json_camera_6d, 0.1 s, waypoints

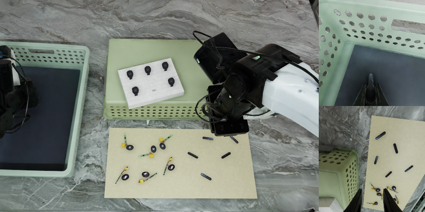R 128 35 653, -6 35 94, 11 93 -34, 33. L -354 -51 756, -18 -34 92, 98 -15 13, 14. Camera 712, 6 -44 -90
{"right": {"position": [0.128, 0.035, 0.653], "rotation": [0.993, -0.079, 0.092, 0.106, 0.934, -0.340], "gripper": 0.033}, "left": {"position": [-0.354, -0.051, 0.756], "rotation": [-0.093, -0.929, -0.359, 0.980, -0.150, 0.134], "gripper": 0.014}}

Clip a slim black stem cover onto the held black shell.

{"right": {"position": [0.128, 0.035, 0.654], "rotation": [0.993, -0.074, 0.096, 0.103, 0.933, -0.345], "gripper": 0.033}, "left": {"position": [-0.354, -0.044, 0.759], "rotation": [-0.095, -0.938, -0.333, 0.980, -0.147, 0.134], "gripper": 0.000}}
